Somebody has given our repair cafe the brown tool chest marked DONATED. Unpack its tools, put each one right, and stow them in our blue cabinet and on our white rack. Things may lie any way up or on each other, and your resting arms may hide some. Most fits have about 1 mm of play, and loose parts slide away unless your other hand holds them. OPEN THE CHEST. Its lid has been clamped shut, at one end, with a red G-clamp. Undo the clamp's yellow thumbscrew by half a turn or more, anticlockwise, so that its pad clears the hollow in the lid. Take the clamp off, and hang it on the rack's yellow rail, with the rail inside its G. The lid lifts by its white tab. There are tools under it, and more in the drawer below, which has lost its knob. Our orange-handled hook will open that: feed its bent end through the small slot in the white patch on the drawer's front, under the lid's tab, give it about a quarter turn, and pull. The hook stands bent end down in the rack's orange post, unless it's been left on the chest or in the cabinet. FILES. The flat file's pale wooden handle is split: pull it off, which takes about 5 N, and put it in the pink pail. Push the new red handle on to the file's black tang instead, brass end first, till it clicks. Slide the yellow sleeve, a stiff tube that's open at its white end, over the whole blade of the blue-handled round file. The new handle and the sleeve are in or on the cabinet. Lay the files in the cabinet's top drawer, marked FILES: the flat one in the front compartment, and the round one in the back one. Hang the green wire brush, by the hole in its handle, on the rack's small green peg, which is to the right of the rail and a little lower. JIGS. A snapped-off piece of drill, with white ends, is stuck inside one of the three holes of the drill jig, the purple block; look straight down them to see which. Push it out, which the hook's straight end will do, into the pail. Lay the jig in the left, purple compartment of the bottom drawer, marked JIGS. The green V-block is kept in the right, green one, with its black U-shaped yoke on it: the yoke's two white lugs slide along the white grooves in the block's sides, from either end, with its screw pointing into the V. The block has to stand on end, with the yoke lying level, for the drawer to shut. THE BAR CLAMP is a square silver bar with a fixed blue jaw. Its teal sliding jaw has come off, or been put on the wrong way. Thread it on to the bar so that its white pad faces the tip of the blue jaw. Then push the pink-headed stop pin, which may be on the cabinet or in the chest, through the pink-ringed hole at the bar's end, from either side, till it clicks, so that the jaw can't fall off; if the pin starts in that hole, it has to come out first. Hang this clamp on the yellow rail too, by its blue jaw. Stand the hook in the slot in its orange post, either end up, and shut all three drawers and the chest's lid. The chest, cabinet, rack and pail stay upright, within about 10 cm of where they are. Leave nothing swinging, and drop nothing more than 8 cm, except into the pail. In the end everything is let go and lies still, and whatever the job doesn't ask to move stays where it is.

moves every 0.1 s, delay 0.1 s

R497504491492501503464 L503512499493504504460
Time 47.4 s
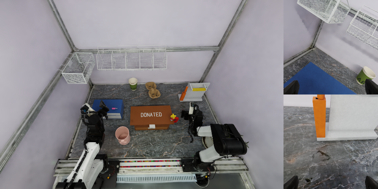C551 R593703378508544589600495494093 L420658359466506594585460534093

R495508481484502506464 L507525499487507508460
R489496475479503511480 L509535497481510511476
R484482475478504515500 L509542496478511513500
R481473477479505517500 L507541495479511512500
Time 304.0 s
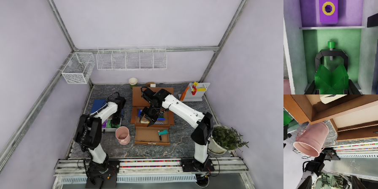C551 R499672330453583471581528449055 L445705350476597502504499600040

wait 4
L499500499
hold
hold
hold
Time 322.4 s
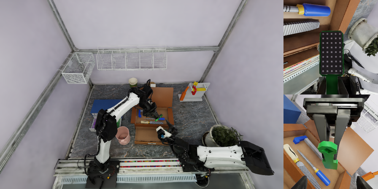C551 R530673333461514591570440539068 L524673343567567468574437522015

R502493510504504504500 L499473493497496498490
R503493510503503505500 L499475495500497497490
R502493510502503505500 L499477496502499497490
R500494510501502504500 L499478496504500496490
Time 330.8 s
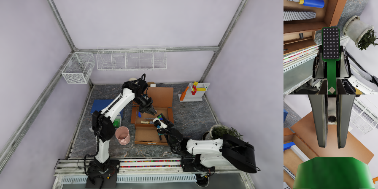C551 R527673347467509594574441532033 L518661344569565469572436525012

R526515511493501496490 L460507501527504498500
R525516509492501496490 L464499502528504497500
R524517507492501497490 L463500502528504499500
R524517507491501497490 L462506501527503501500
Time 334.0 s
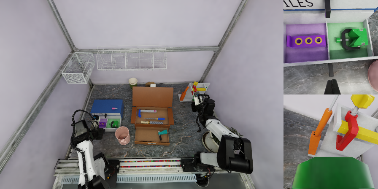C551 R600680385502545589595472512033 L424696329510582557599494491000

R522508514496501510490 L476518507505495510500
R520507514496501509490 L480518505504495508500
R525509514496502510490 L486514504503495507500
R524511514496501510490 L490510506502496505500
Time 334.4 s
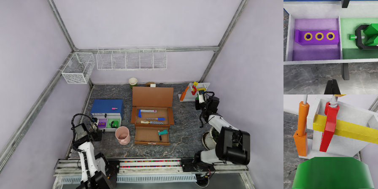C551 R607682389502548588597478510033 L420702329505581558600498494000

R519509514497500509490 L492507506502497505500
R524513513497501510490 L493508507502497504500
R524515514497500510490 L494508508502497504500
R520513513497500509490 L494507508502497503500
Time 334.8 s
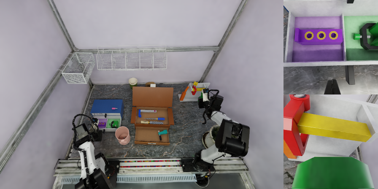C551 R617686394500550587599487507033 L419705329503581558600500495000

R522515513498500509490 L493505511502496503500
R521516513498500510490 L492504513503496504500
R522519514498499510490 L493502518504496504500
R523521513498500509490 L492500521504496504500
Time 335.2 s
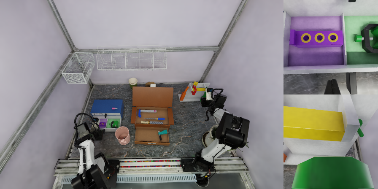C551 R624690398498552586600493506033 L419707331504582557600499495000

R517519511499500507490 L491497528507496504500
R513516511499499506490 L489493535509495505500
R508511513500499505490 L489488543512495506500
R506506515500499504490 L488484549515495506500
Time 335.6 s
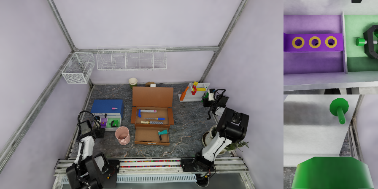C551 R632698401496554584600500504033 L420711336506583555600496495000

R502503515 L487481553517496506500
R499501514 L487480553518496506500
R498502509 L487480543516496506500
R497504508 L488479540515496506500
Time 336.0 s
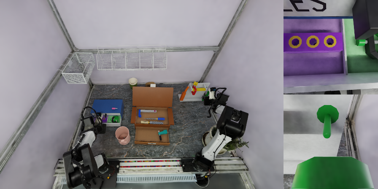C551 R634698406496553585600501504033 L420713346506581558600496494000

R495506507 L489480538514496505500
R495506507 L489480538514496505500
R494506505 L489480536514496505500
R495506503 L489480532513496505500
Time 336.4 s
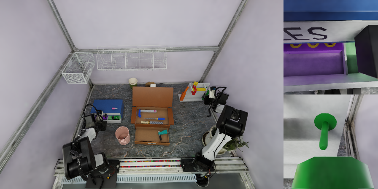C551 R635697408496552585600501504033 L420713352506578562600496494000

R495507502 L490481530512496505500
R495508501 L490481528512496505500
R495507501 L490482527511496505500
R496507500 L491483526511496505500
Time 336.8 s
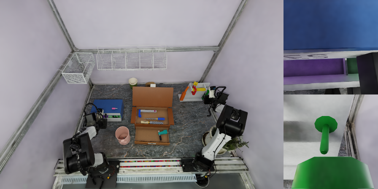C551 R634697408495552585600502504033 L420713356507577564600497494000

R497505500 L491483525510496505500
R499502500 L491483521509496505500
L491483518509496505500
L491483516509496505500
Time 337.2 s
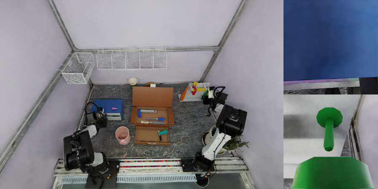C551 R633699408494554584600504504033 L420713358506576565600497494000

L491483516509496504500
L491483516509496504500
L491484516509497504500
L493485514508498504500
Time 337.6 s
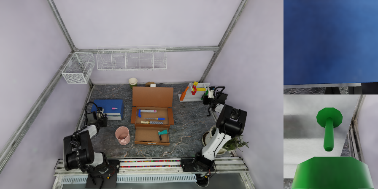C551 R633699408494554584600504504033 L419712359504575566600498496000

L495487511506499503500
L497490508505500502500
L499494504
L500497501
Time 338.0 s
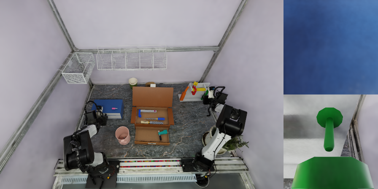C551 R633699408494554584600504504033 L417710362501572570600501497000

L501498501
L501498501
R500500502 L501498501
R500500503 L501498501
R500500505 L501498500
R500501505 L501498501
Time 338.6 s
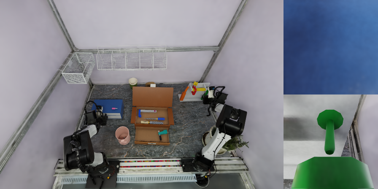C551 R633699409494554584600504504033 L417709362501572570600502497000

R500501504 L501498501
R501502501 L500498501
R501502500 L501498501
R502502500 L501498501
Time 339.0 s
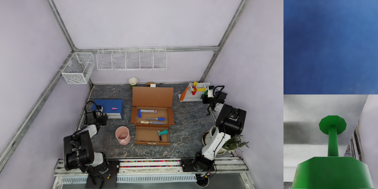C551 R633699410494554584600504505033 L417709362501572570600502497000

R502501500 L501498501
L501498501
L501498501
L501498501
L501498501
L501498501
R500501500 L501498501
R500502501 L501498501
R499502502 L501498501
R499501503 L501498501
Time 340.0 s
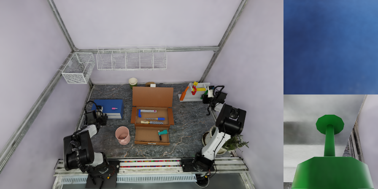C551 R633699410494554584600504504033 L417709362501572570600502497000

R499500504 L501498501
R498499505 L501498501
R498500503 L500498501
R498501501 L501498501
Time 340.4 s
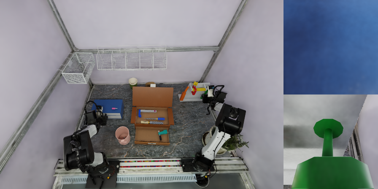C551 R633699412495554584600503504033 L417709362501572570600502497000

L501498501
L501498501
L501498501
L501498501
L501498501
L501498501
L501498501
L501498501
L501498501
R500501502 L502498485498500499500
R500502503 L504498470495500498500
R501502504 L506499461492500497500
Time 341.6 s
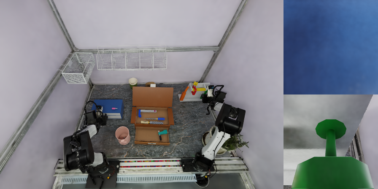C551 R633699412494554584600504504033 L417707362500570571600502498000

R501500506 L513505452484500496500
R501500507 L520515445475499494500
R501501507 L526513453473500495540
R501502507 L528503466475500497540
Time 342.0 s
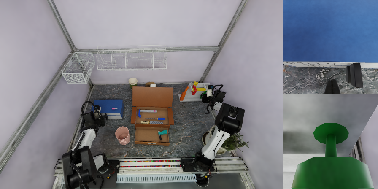C551 R633700414494554584600504505033 L418699356498571571600504499008

R501501505 L520506474479500497535
R502500503 L511513483483499497511
L505521488486498498506
L505521494488499498500
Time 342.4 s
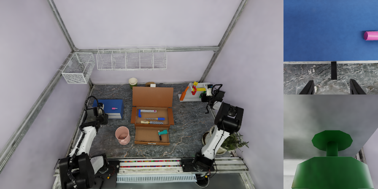C551 R632700415494554584600504505033 L424694356500575566600503496050

L505517495490500498500
L503514498492500498500
L502513499492500498500
L503515499492501499500
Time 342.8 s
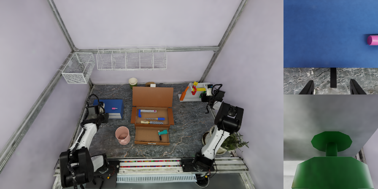C551 R633700415494554584600504505033 L425695358500578563600502498050

L504515497492501499500
L504516496492501499500
L503516496492501499500
L502516496492501498500
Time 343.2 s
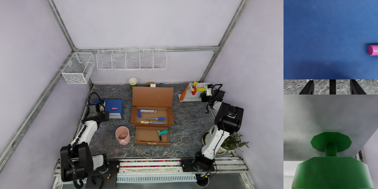C551 R633700415494554584600504505033 L425696362500578563600502497050

L502515493492500498500
L502514493493500499500
L502514493494500499500
L502514493494500499500
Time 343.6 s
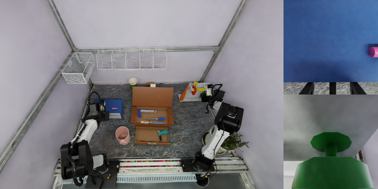C551 R633700415494554584600504505033 L425696362501579561600502497050

L502514493494500499500
L502514493494500499500
L502514493494500499500
L502514493494500499500
R499500500501500500518 L503513484492501499500
R499500500501500500518 L504511474491501498500
R500500500501500500516 L504508467491501498500
L504506461490501498500
L505508459490501498500
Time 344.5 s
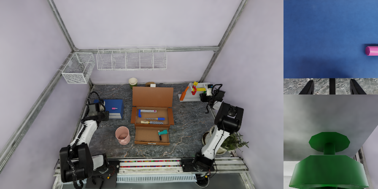C551 R633700415494554584600504504050 L425693361500577563600502497050

L503513458488501498500
L503522463489501498500
R499501499 L503527469490501498500
R499502499 L504535475489502498500
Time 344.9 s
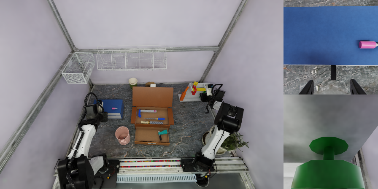C551 R633700416495553585600503504050 L425688356499575566600503499050

R498503498 L503537481490502498500
R498503498 L503532489491502498500
R498503498 L503530494490502498500
L503526498490502498500
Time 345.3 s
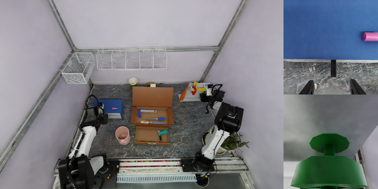C551 R633700415495553585600503504050 L425692355499576565600503499050

L504522500491502498500
L503515498493502499500
L504512499494502499500
L504512498493502499500
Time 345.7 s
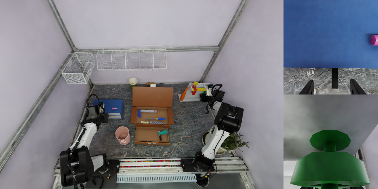C551 R633700415495553584600504504050 L424696358499578562600502499050

L504515498492501499500
L503516495492501499500
L503516494492501499500
L503516494492501498500
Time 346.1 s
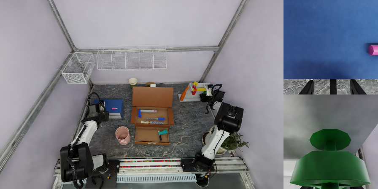C551 R633701415494553584600504504050 L425695362500578563600502497050

L503515495492501498500
L503515493492501498500
L503514493493501499500
L503514493494501499500
